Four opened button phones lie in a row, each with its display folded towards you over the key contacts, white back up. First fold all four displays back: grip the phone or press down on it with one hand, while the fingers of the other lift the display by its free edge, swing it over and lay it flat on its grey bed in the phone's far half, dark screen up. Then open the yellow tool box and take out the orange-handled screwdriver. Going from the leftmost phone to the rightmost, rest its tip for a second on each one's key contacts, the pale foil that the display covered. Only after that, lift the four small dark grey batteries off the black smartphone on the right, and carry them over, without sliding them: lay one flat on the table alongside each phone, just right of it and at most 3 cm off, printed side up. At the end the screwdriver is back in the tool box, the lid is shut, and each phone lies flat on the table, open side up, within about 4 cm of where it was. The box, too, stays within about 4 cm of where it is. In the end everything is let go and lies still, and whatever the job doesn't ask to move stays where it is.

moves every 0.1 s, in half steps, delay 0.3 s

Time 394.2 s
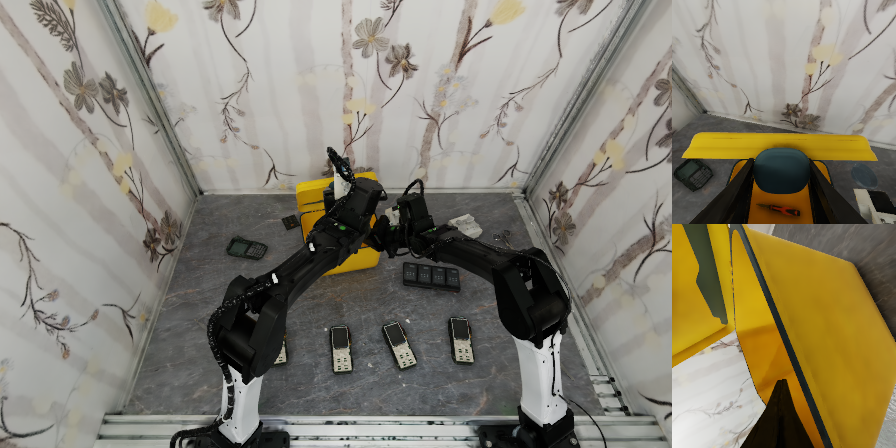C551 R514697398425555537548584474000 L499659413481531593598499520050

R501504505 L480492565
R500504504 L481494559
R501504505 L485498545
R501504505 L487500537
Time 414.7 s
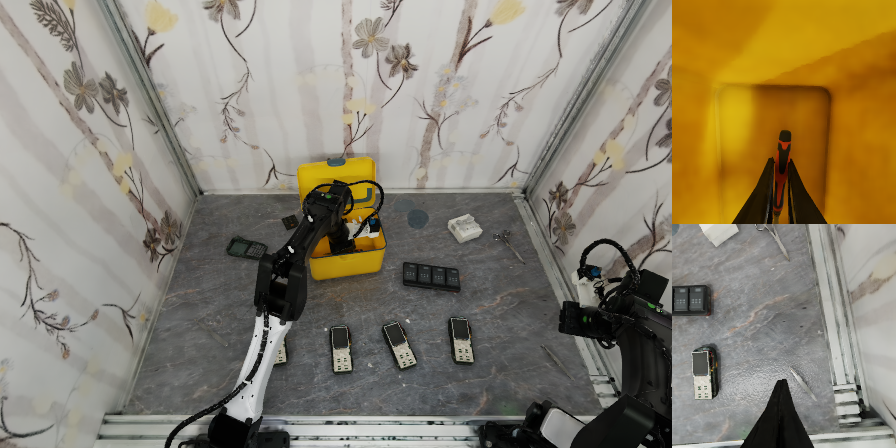C551 R628695338500589546598509483000 L509718401534594504515499401013

L498350487512504468490
L504360481509506466490
L503354476508506463490
L501356479511506467490
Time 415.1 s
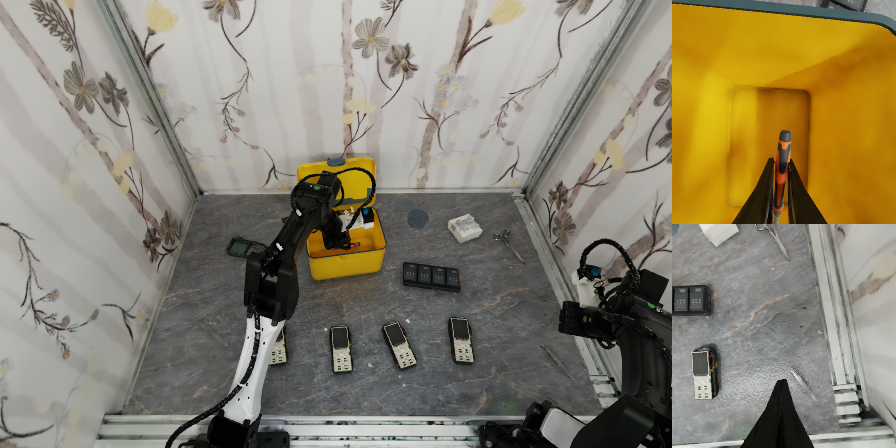C551 R628695338500589546598509483000 L506706399543590504517497401013

L500364484513504470490
L505392484513506478490
L508420484510506483490
L505438487508506486490
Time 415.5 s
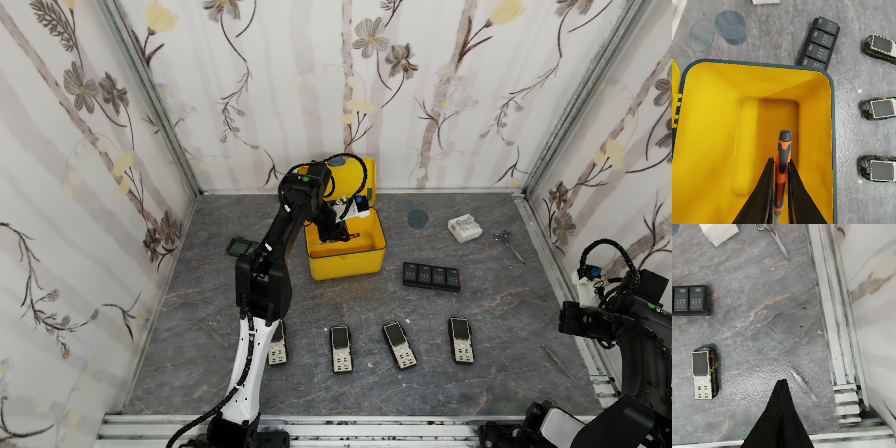C551 R628695338500589546598509483000 L506694398553584504517495402013

L504446489509506489490
L503448490508504491490
L502448492510504492490
L501452494510504492490
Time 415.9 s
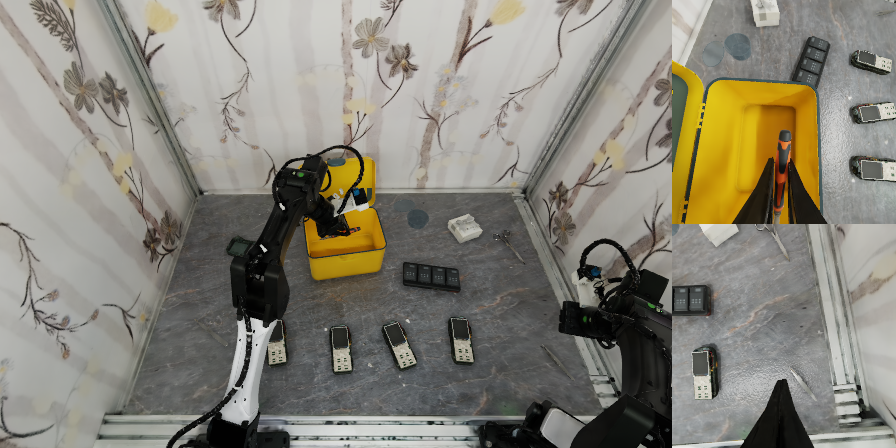C551 R628695338500589546598509483000 L506688397557582505516495401013

L500460496509504493490
L499478497
hold
L499510502
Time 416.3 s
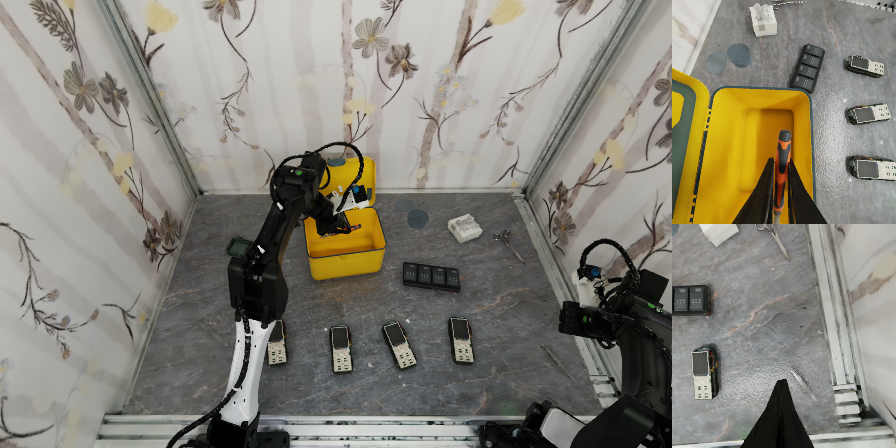C551 R628695338500589546598509483000 L507683396560580507514497401013

L501510503
L501510503
L501510503
L501512503
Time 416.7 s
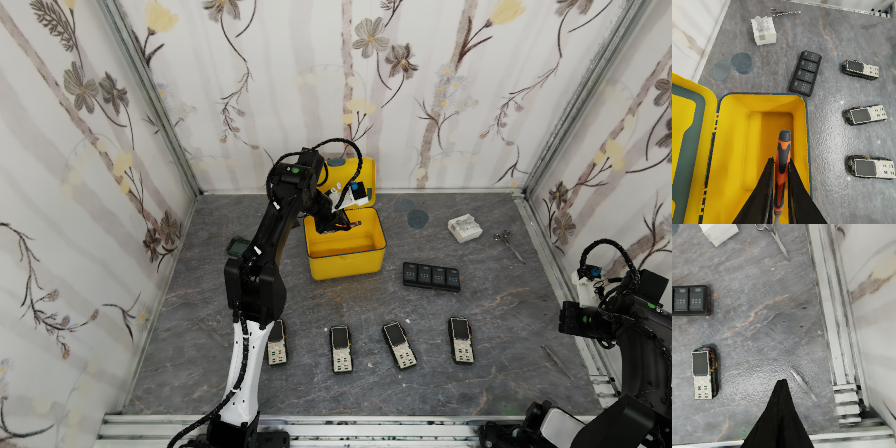C551 R628695338500589546598509483000 L506680395561579507513499401013

L501512503
L501512503
L501512503
L501512503
L504510486
L504506470
L510496441
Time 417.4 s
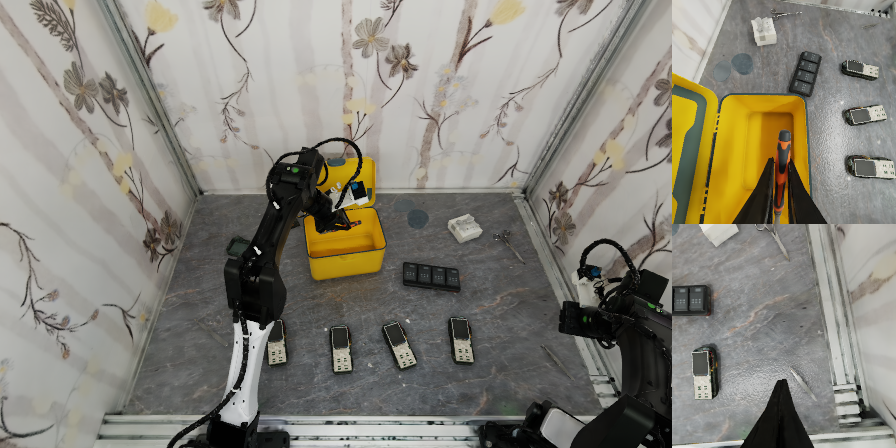C551 R628695338500589546598509483000 L506680395561579508513499401013

L513460428510498499490
L516438449518498497490
L523434451521498496490
L518454446518496497490
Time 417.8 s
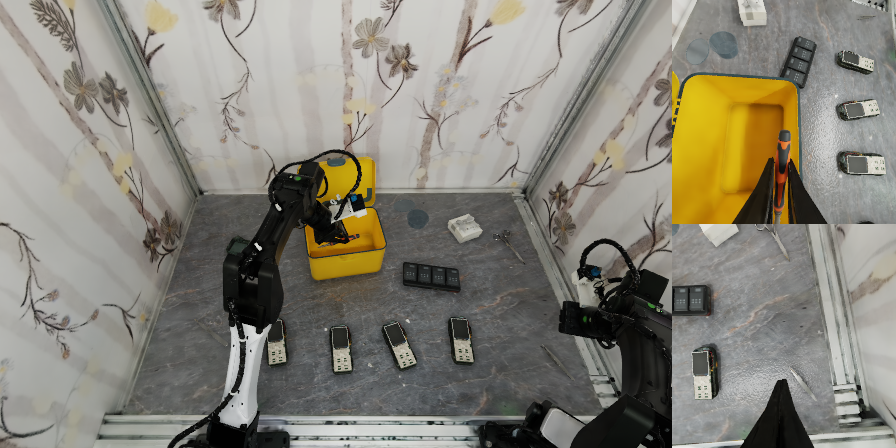C551 R628695338500589546598509483000 L505688389559580500514490401013

L513476424509496501490
L507478418509496501490
L501472421514494497490
L494476440514494497490
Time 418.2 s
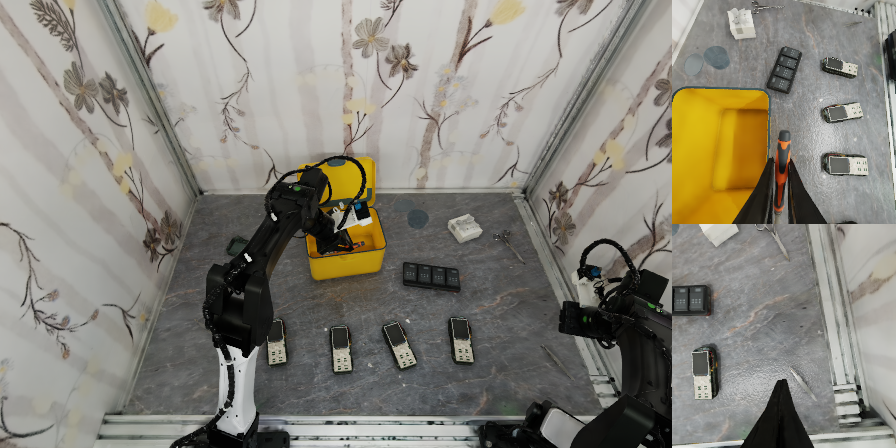C551 R628695338500589546598509483000 L508682378561579503513494401013

L478486447514492492490
L468496453514490488490
L468502460510492487490
L463496464512490484490
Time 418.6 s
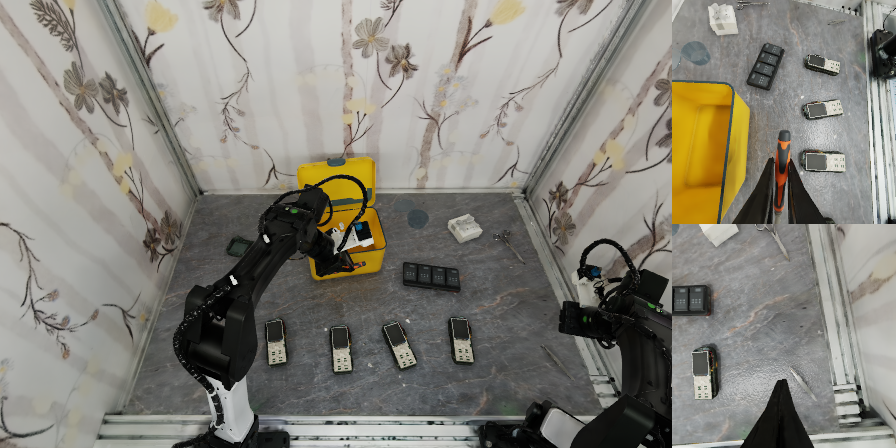C551 R628695338500589546598509483000 L507681364562579504513494401013

L459496466515490479490
L452506452513492478490
L449504449513492478490
L452502452516494477490
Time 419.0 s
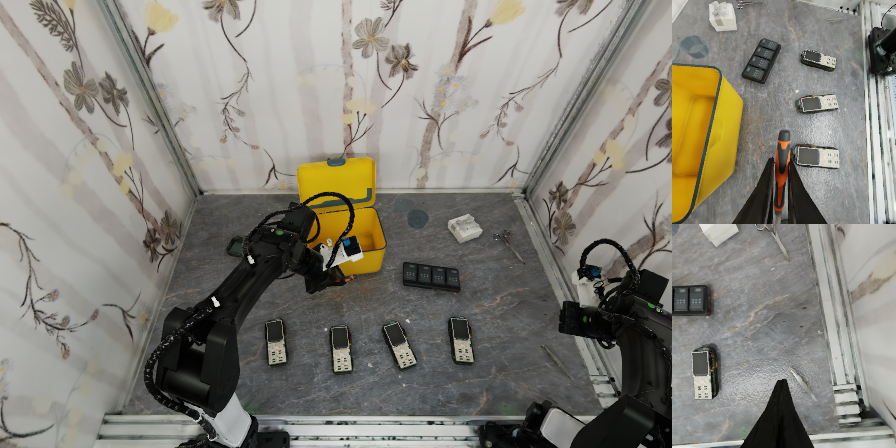C551 R628695338500589546598509483000 L501685356564576507517495402013

L452506448516498477490
L470498464516500481490
L470500461516502481490
L466504456516502481490
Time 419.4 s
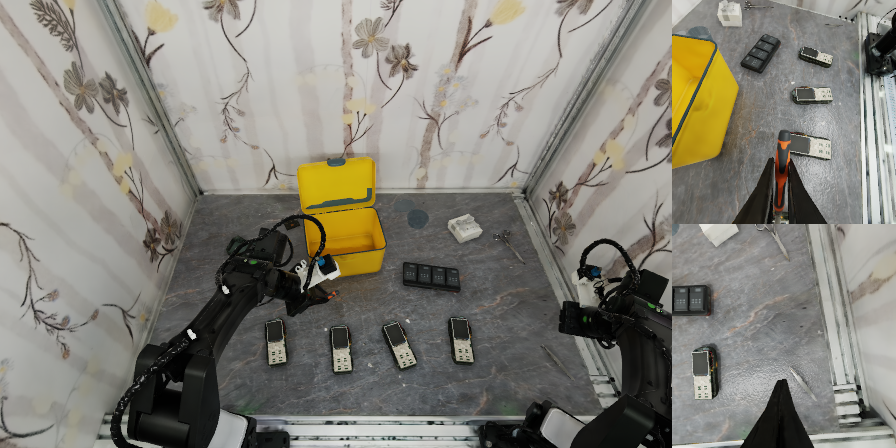C551 R628695338500589546598509483000 L491689348570571513524494403013

L452514444514498480490
L458524445513500482490
L473528451512504484490
L488522465510506487490
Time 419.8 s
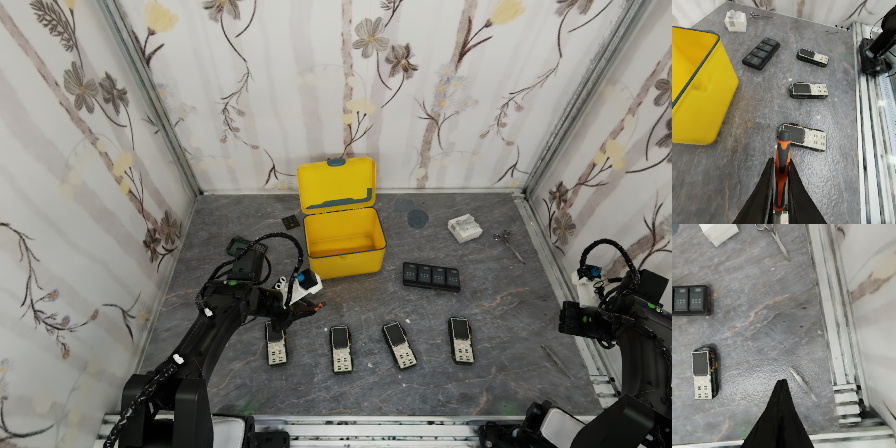C551 R628695338500589546598509483000 L484691342574564518527495404012

L497524477511506490490
L504524486511506493490
L504528489508504495490
L504524493507504497490
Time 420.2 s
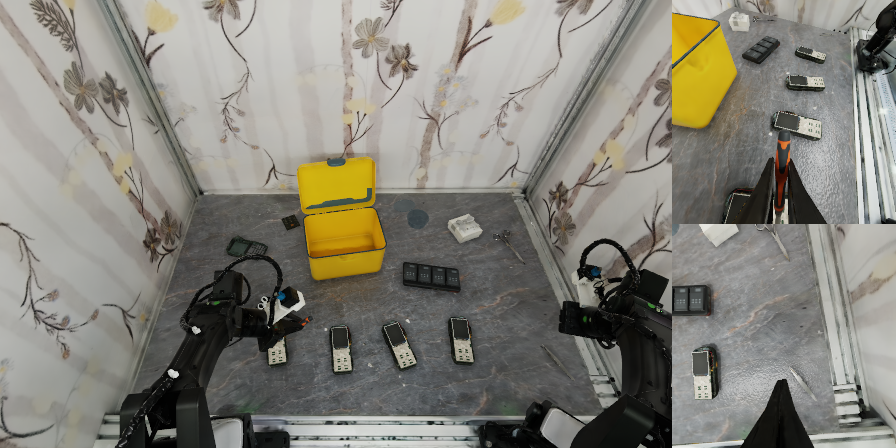C551 R628695338500589546598509483000 L478696336578559521529495404012

L502520497507502497490
L502518497507502497490
L503520495
L504520493
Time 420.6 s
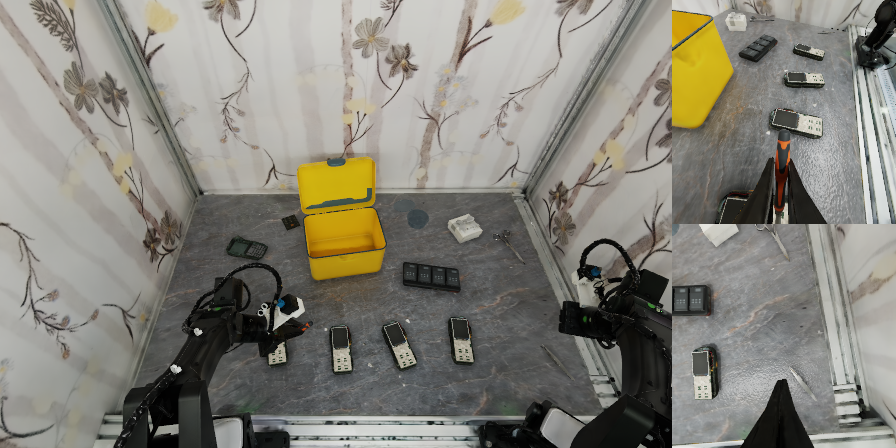C551 R628695338500589546598509483000 L478700335579558521528497404012

L504520493
L504514493
L504508493
L504504493
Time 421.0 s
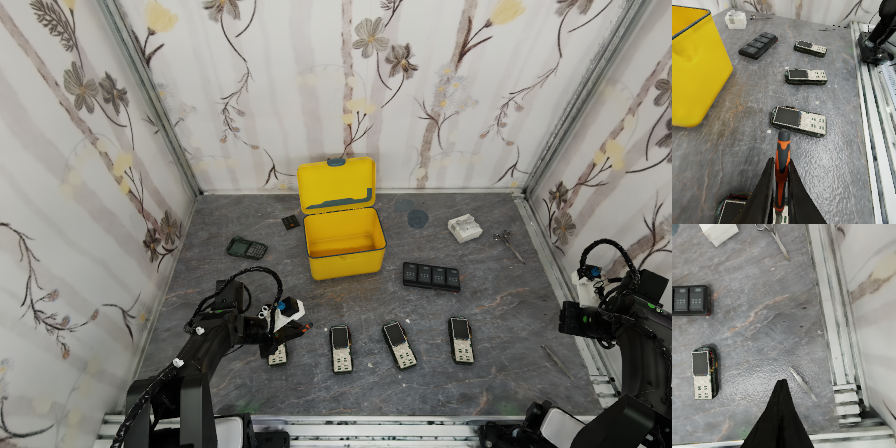C551 R628695338500589546598509483000 L478703335579558521528498404012

L503502490
L504504489
L503502490
L502498497
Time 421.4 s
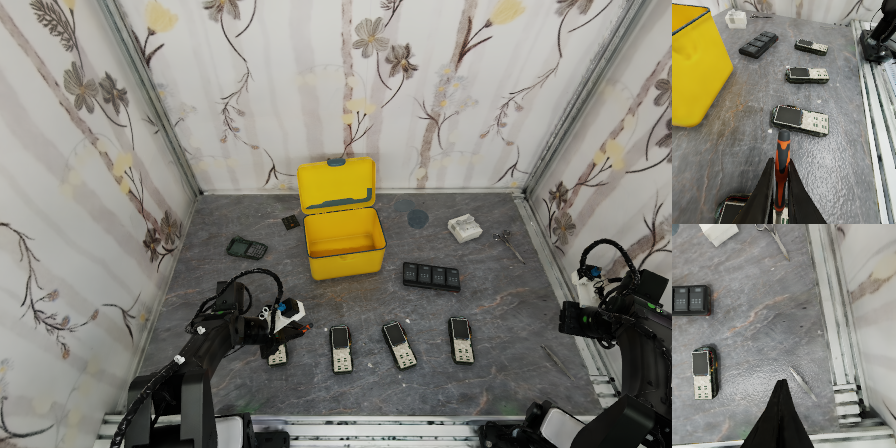C551 R628695338500589546598509483000 L478705335579558522528499404012

L500494500
L500496500
hold
hold
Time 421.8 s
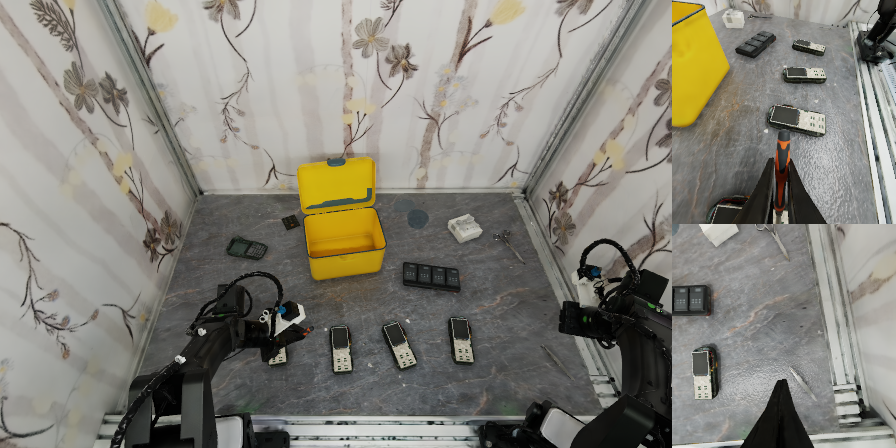C551 R628695338500589546598509483000 L478705334580557521527498404012

hold
hold
L500510500
L500518500
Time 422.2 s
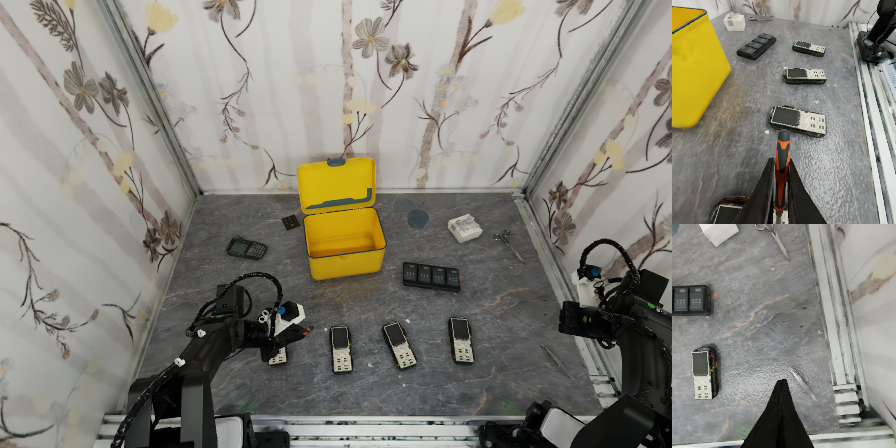C551 R628695338500589546598509483000 L478705334580556522527499404012

L500518500
L499520502
L498520503
L499520502
L499520502
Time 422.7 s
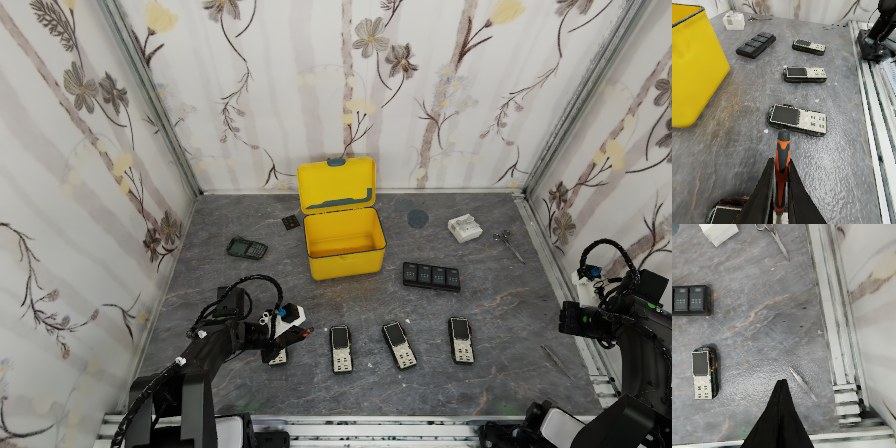C551 R628695338500589546598509483000 L478706334580556522527500404012

L499518502
L498518503
L499516502
L499512502
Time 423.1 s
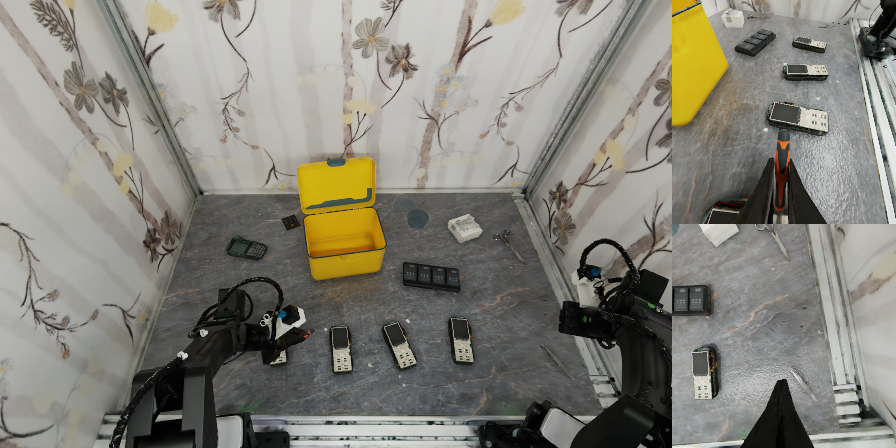C551 R628695338500589546598509483000 L478709334580556522527500404012

L499508502
L499508502
L499508502
L498508499
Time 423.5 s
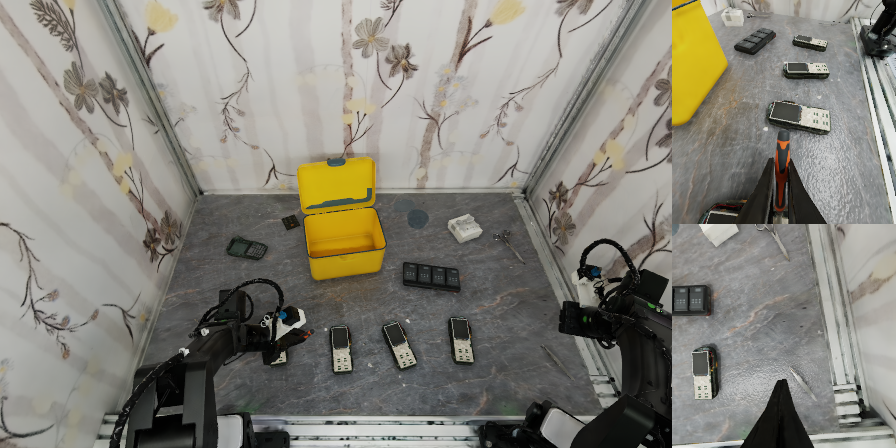C551 R628695338500589546598509483000 L478710334580556522527500404012

L499508497
L498506496
L498506496
L498506496
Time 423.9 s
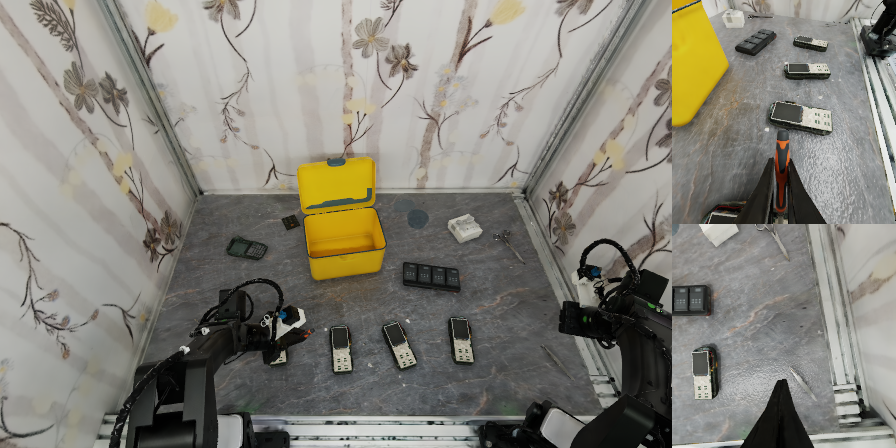C551 R628695338500589546598509483000 L478710334580555522527500404012

L499506497
L499506497
L498504499
L499504497
L499504497
L499504497
L497504498
L497504498
L498504499
L499504497
L499504497
L497504498
L497504498
L498504499
L499504497
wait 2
L500498500
L499496502
L498486508
L498478515
L498466522
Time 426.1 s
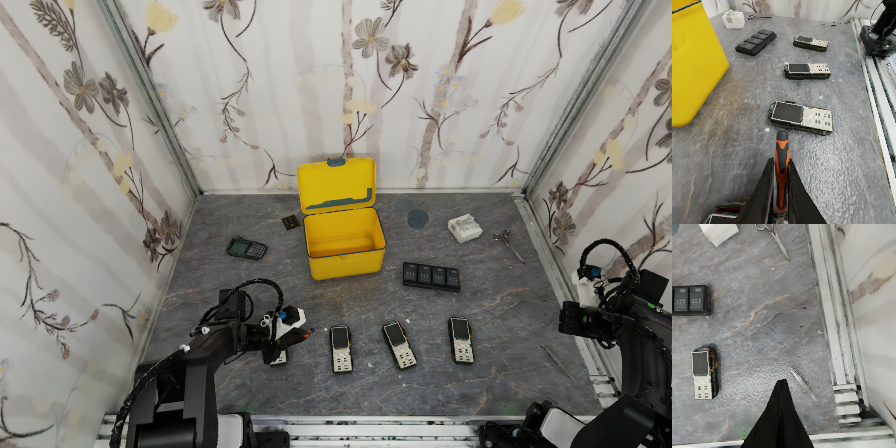C551 R628695338500589546598509483000 L478710335580555522527500404012

L501452533505502496490
L505434535510502492490
L508424533512502491490
L511414525513502489490
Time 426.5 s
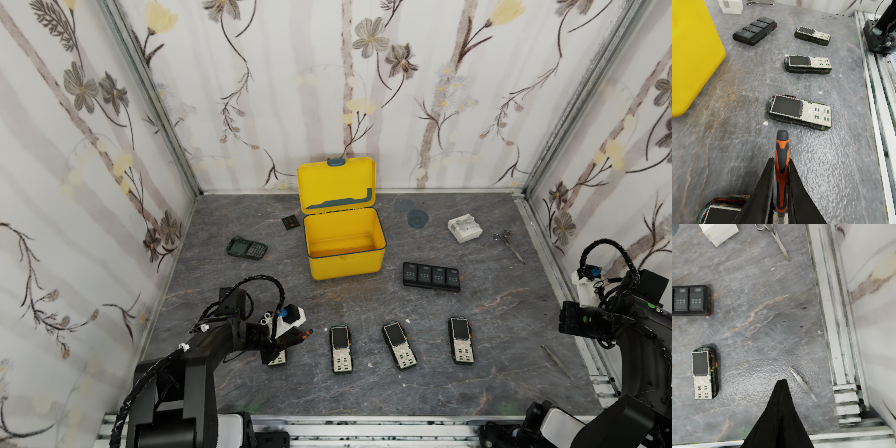C551 R628695338500589546598509483000 L477711334577560520528495404012

L512406519515504490490
L537406508517514487490
L562414493515526486490
L585434479512534484490
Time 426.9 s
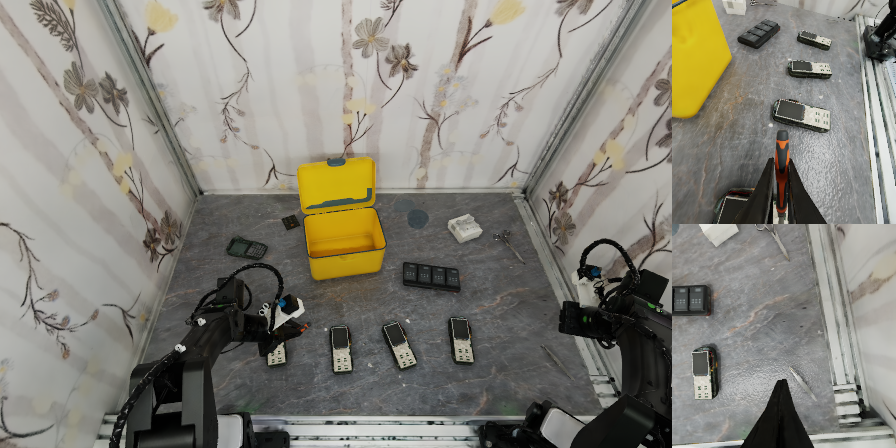C551 R628695338500589546598509483000 L476705336576562519529494404012

L593444476513536482490
L588450481514534480490
L591450484516534477490
L593450488517534475490
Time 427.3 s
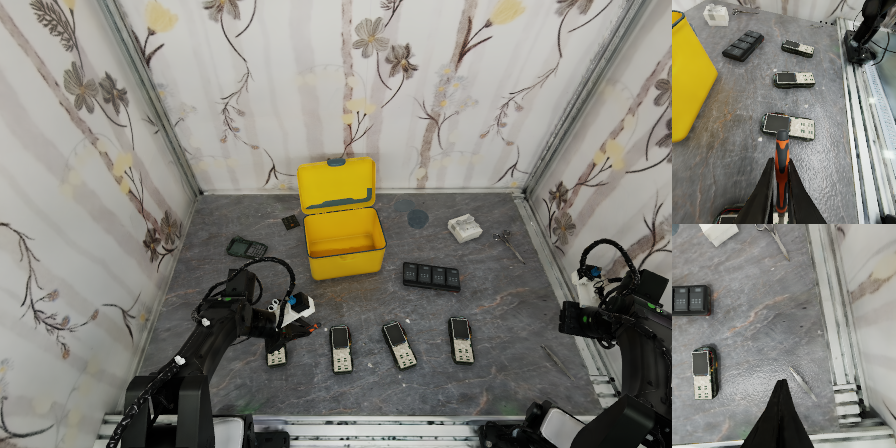C551 R628695338500589546598509483000 L484699332578562509517493402012

L594450491517534475490
L598450491516534473490
L603446492516536470490
L602446493514534469490
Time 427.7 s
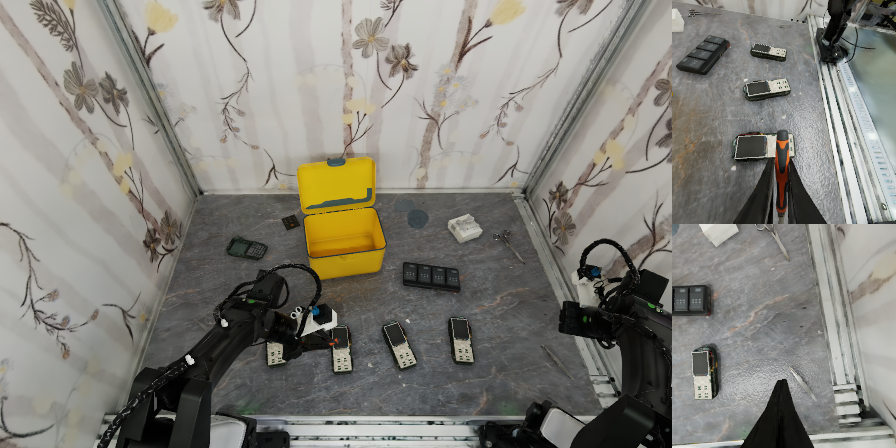C551 R628695338500589546598509483000 L495699325579562493499491400012

L595450494514534469490
L585452497512532468490
L568452503512526468490
L554462507511518469490
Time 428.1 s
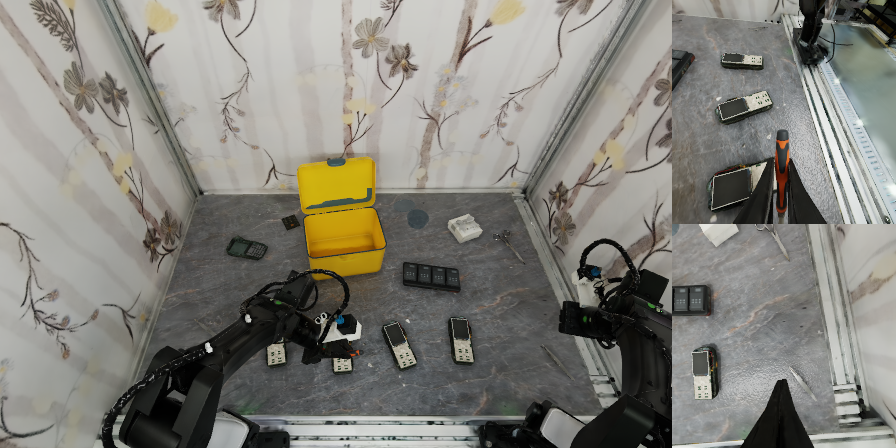C551 R628695338500589546598509483000 L507700319577561480482490402012

L544470508514512469490
L542474508513510470490
L536476505510508471490
L532478505506508474490
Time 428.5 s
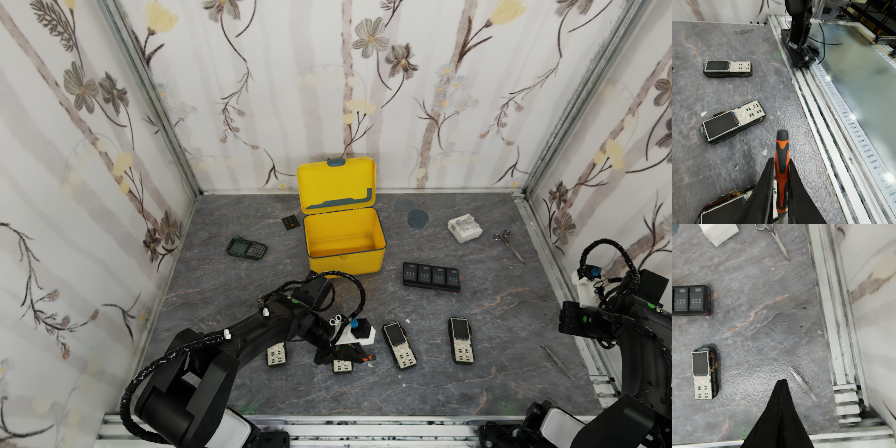C551 R628695338500589546598509483000 L513702318576560473473490404012

L529476506506508474490
L529478506508508475490
L528478503508508475490
L527478502506508474490
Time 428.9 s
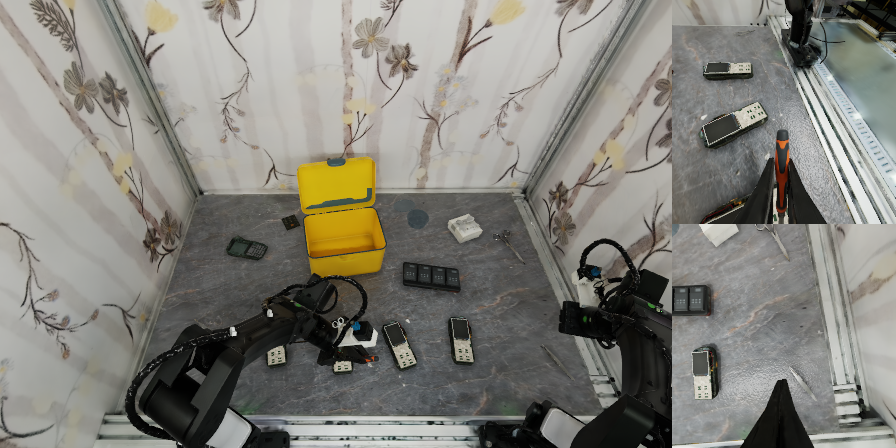C551 R628695338500589546598509483000 L514704318576559474473493404012

L527476505506508474490
L527470505505508475490
L527464505507508476490
L526460504508508475490
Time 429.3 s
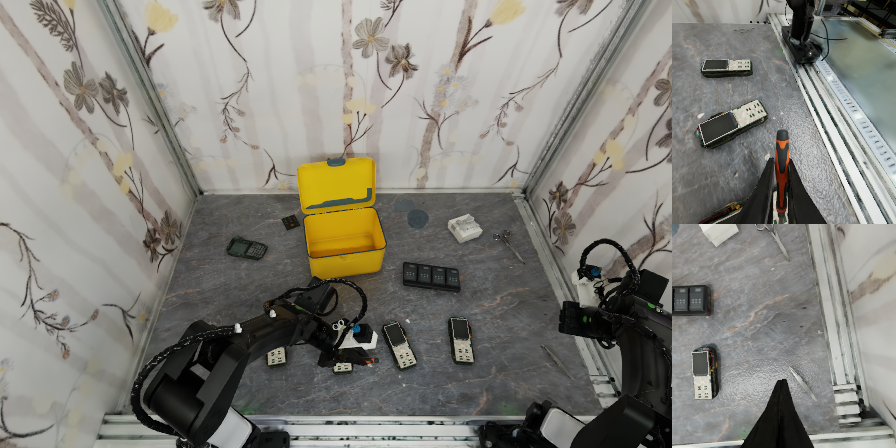C551 R628695338500589546598509483000 L515707318577559474473493404012

L526460504508508475490
L526460504507508476490
L526460504505508475490
L524462503504508477490
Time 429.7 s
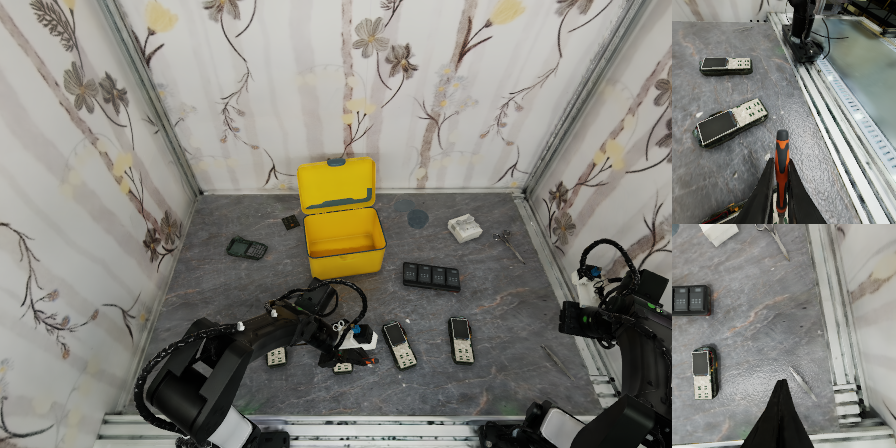C551 R628695338500589546598509483000 L515708318577558474473493404012

L521466501504508481490
L514474499504506486490
L511480502503504490490
L507486504503502495490
